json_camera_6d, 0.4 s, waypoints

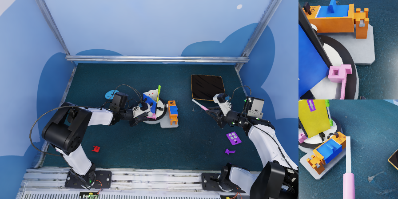R 284 54 788, -64 -21 74, 69 -58 43, 11. L -15 92 880, 83 16 53, 15 86 -50, 19. Camera 847, 0 -57 -82
{"right": {"position": [0.284, 0.054, 0.788], "rotation": [-0.334, -0.787, -0.518, 0.693, -0.578, 0.432], "gripper": 0.011}, "left": {"position": [-0.015, 0.092, 0.880], "rotation": [0.535, -0.492, -0.687, 0.148, 0.855, -0.497], "gripper": 0.019}}

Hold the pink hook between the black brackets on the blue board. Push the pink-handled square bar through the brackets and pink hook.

{"right": {"position": [0.283, 0.055, 0.788], "rotation": [-0.334, -0.788, -0.517, 0.693, -0.577, 0.432], "gripper": 0.000}, "left": {"position": [-0.006, 0.094, 0.892], "rotation": [0.532, -0.479, -0.698, 0.152, 0.865, -0.477], "gripper": 0.019}}
